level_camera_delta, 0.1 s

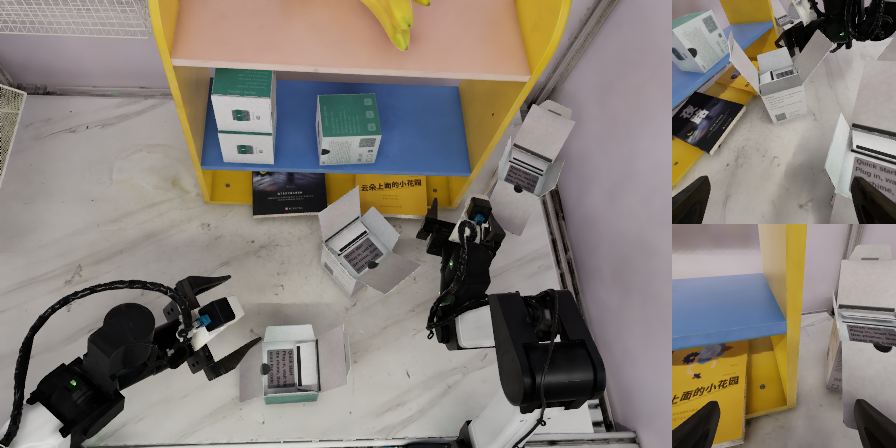R 296 848 435, 20 19 96, 98 2 -20, 94. L -86 773 216, 76 37 53, 49 22 -85, 93. Camera 950, 7 90 43, 100 -8 0

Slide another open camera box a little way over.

R500500500 L504534460490517511501
